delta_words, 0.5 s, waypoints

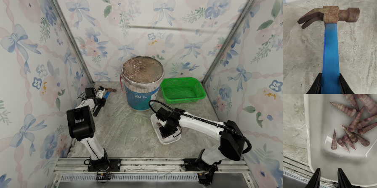R 166 790 285, -8 99 -6, 89 10 45, 29. L -316 802 576, 13 77 63, 97 2 -23, 25. Camera 884, 0 78 63, 100 -1 0

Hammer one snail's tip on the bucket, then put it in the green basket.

R close 1 L up 54 away 12 tipaway 8 cw 3 tipleft 2 close 25
